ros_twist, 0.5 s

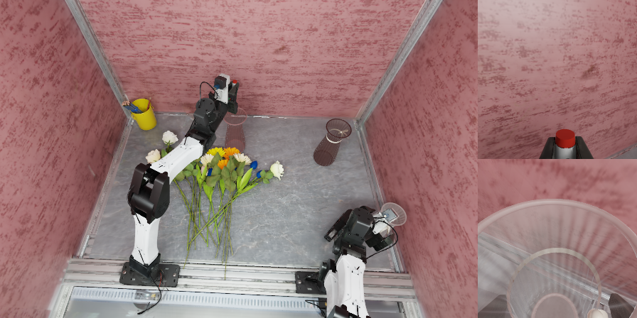R 184 -493 123, 43 -84 -34, -89 -46 2, 92. L 581 39 362, 89 -41 18, -42 -91 0, 18. Camera -131 -8 988, 54 2 -84, 5 -100 1

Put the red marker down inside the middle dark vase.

right_twist: {linear: {x: -0.002, y: -0.011, z: -0.018}, angular: {x: 0.02, y: 0.04, z: -0.03}}
right_gripper: {position: 0.092}
left_twist: {linear: {x: 0.003, y: -0.001, z: -0.164}, angular: {x: 0.18, y: 0.37, z: 0.00}}
left_gripper: {position: 0.017}
